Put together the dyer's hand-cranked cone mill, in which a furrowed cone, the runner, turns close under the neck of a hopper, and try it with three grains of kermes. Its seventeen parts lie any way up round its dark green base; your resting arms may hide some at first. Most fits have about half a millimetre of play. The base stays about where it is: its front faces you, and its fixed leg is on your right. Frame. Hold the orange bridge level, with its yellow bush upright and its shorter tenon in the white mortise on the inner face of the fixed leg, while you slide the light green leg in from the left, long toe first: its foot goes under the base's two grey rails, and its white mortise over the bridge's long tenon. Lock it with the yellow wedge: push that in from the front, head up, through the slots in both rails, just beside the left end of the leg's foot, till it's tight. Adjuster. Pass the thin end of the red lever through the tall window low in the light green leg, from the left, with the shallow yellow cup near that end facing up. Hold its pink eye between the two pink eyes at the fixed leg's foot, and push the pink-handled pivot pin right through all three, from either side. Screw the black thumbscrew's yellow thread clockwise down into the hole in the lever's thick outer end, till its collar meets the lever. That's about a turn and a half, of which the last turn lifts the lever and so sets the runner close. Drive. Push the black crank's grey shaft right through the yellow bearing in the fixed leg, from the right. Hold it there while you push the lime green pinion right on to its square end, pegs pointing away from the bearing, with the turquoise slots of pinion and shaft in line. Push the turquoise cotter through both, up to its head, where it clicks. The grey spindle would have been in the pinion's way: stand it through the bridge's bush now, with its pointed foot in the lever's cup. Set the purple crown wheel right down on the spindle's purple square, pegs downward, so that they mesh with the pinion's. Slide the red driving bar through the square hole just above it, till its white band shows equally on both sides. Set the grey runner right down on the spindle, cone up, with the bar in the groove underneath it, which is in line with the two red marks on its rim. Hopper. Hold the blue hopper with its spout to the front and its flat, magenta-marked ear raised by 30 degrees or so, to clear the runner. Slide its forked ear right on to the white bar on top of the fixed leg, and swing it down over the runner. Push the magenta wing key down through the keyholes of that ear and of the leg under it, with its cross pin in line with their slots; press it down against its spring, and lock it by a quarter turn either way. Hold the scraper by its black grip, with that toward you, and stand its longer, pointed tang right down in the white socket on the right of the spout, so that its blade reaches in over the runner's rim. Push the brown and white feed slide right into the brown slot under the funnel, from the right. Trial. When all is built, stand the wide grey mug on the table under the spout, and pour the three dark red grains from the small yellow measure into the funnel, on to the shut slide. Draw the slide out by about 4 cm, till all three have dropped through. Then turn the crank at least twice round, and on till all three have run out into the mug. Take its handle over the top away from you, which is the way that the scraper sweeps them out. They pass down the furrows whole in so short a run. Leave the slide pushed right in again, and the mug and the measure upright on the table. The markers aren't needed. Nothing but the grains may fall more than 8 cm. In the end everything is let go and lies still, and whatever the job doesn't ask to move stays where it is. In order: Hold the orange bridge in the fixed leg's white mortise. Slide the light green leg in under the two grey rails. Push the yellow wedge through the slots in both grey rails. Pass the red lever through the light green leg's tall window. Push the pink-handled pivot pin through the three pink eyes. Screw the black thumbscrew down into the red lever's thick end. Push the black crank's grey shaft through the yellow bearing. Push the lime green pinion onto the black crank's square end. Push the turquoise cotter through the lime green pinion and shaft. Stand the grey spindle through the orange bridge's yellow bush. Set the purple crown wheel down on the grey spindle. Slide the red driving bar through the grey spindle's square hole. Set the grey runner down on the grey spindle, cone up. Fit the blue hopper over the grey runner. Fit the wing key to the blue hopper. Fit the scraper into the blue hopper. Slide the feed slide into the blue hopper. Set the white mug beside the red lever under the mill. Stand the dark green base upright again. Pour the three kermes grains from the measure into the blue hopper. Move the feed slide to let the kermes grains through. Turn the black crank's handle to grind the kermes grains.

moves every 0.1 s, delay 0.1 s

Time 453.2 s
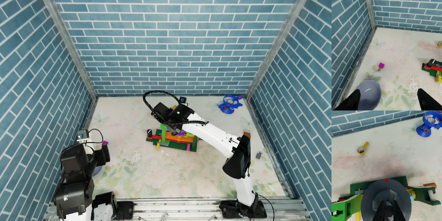C550 R521667374529571565594491468013 L428654330485553584598499519082

R503506499500500496490
R503506499500500496490
R503505500501500496490
R502505500501500496490
R502504500501500497490
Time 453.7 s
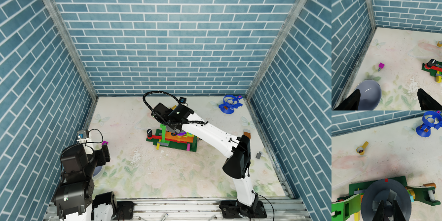C550 R522668374530570564594490468013 L428654330485553584598499519082

R501502500
hold
hold
R498499500
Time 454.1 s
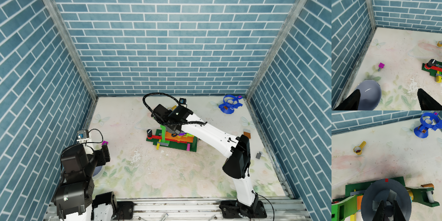C550 R522669373532570564594487467013 L428654330485553584598499519082

hold
hold
hold
hold
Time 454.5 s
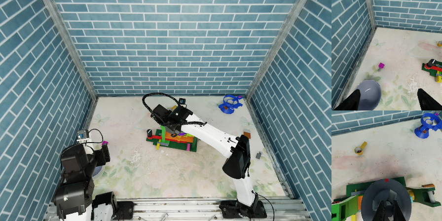C550 R522669374532569565594488468013 L428654330485553584598499519082

hold
R500501500
R499503500
R499505499
R499506499
R500505499
R501504500
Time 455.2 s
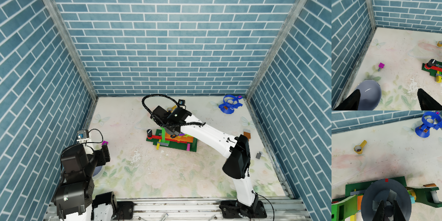C550 R522671373532569565594487468013 L428654330485553584598499519082

R501503500
R501502500
R501501500
R502503499
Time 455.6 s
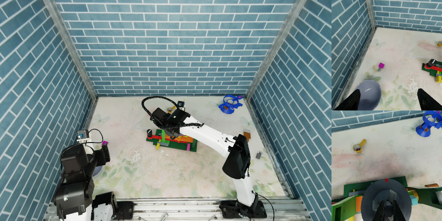C550 R521674374532568565594486468013 L428654330485553584598499519082

R502506499
R502509499
R502509499
R500500500500500500490
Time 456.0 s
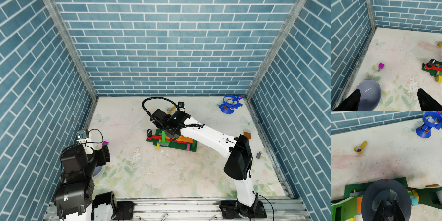C550 R521674373532567567594488468013 L428654330485553584598499519082

hold
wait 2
R501500501500500500526
R501500501500500500526
R501500501500500500521
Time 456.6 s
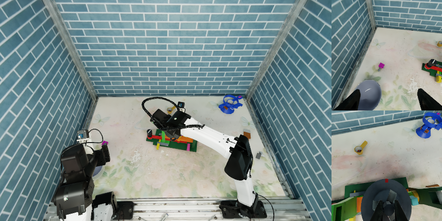C550 R521674373532567567594488468027 L428654330485553584598499519082

hold
hold
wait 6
R499499497
R498497495
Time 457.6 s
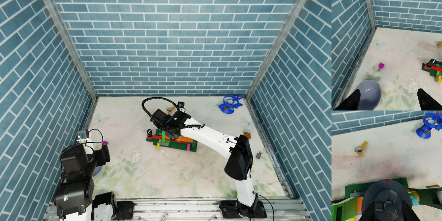C550 R521674374531567568594488468038 L428654330485553584598499519082

R497490489
R495482482
R496473481502502501500
R501468483503504500500
R519473504508510498500
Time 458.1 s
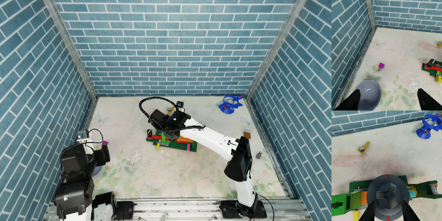C550 R519668370530566569594490469038 L428654330485553584598499519082

R533477523511514497500
R548484541515518495500
R558483555519522495500
R564483558522523495500
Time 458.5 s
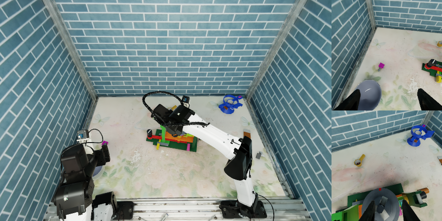C550 R528661376539559571590492457038 L428654330485553584598499519082

R565483555523523494500
R562489550521522493500
R561488547520521493500
R552505547516518493500
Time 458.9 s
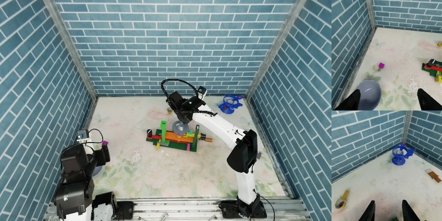C550 R549657393560542568576498435038 L428654330485553584598499519082

R543524549511516492500
R534545550506513493500
R529556551504511495500
R531560547503510496500
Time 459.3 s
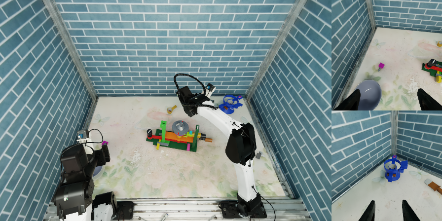C550 R565665407574531560563500423038 L428654330485553584598499519082

R534559544503509497500
R539558539503509497500
R541559536503509497500
R540555529503508497500
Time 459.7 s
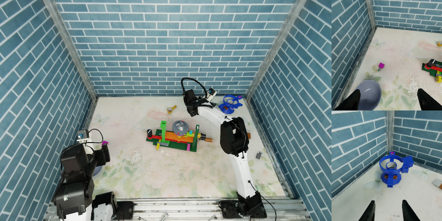C550 R576686420581529552555497416038 L428654330485553584598499519082

R537551524503508498500
R527535517503505499500
R518522512504504499500
R508507509504502500500
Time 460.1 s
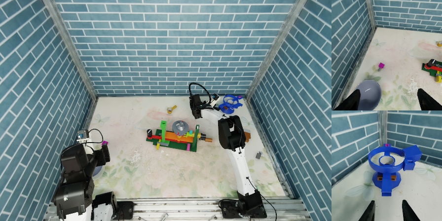C550 R588703426585527545548494413038 L428654330485553584598499519082

R502501506504501500500
R501500504
R501501503
R501502503
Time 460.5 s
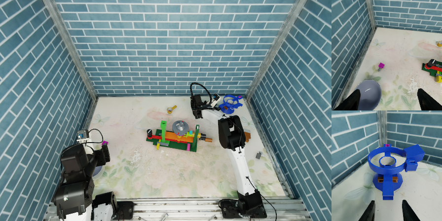C550 R589703427585526545548496412038 L428654330485553584598499519082

R501502502
R501502502
R501501502
R501498502
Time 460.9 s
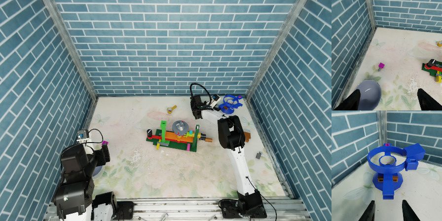C550 R589704427586526545547496412038 L428654330485553584598499519082

R501497502
R501497501
R501498500
hold
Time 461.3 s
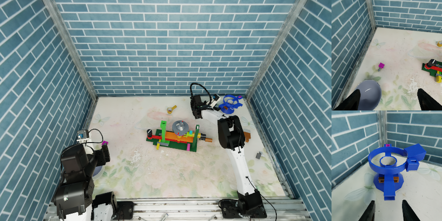C550 R589704427586525545547497412038 L428654330485553584598499519082

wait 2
R503500501
R505501503
R512503506
R518505509
R522508511
R522513512
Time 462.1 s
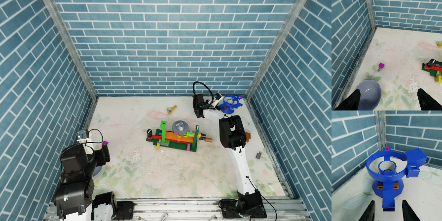C550 R594702429587524544545499411038 L428654330485553584598499519082

R516517511498498501500
R510519510497497501500
R503517508497496502500
R499512507498495502500
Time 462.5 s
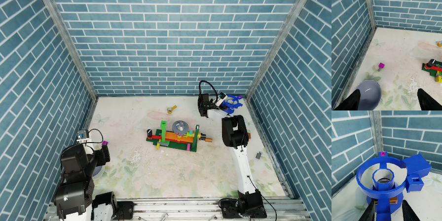C550 R601704431588522541543497410038 L428654330485553584598499519082

R497507506499496503500
R496507505499496503500
R496508504499496503500
R496508504499496503500
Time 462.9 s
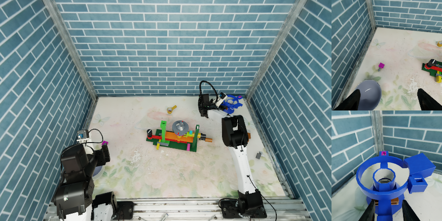C550 R601705432588522542544497410038 L428654330485553584598499519082

R496508504499496503500
R497507502499497502500
R498506501
R499506499
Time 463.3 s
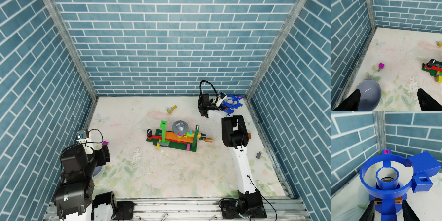C550 R601705433586524544546498411038 L428654330485553584598499519082

R499504499
R500503499
hold
hold
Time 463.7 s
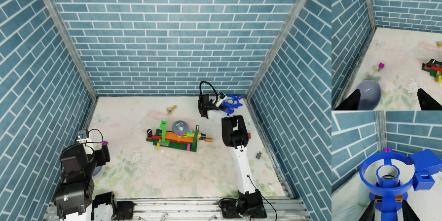C550 R601706433586525545547498412038 L428654330485553584598499519082

R500501499500500500462
R500501499500500500462
R500500499500500500483
R500500499499500500483
